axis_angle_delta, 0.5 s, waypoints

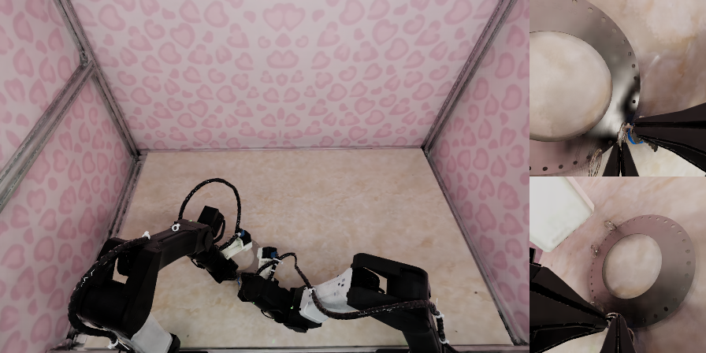R 221 123 29, 66 53 -53, 14 -78 -61, 2. L 224 159 25, -8 -41 -91, -73 -60 33, 3. Camera -123 56 879, 64 1 -77, -1 -100 -1

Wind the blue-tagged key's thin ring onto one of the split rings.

right position: 0.4 -0.7 0.0; rotation: -0.11 0.44 -0.89 4.9; gripper: 0.0
left position: 0.4 -0.6 -0.7; rotation: -0.78 -0.56 0.28 23.5; gripper: 0.0
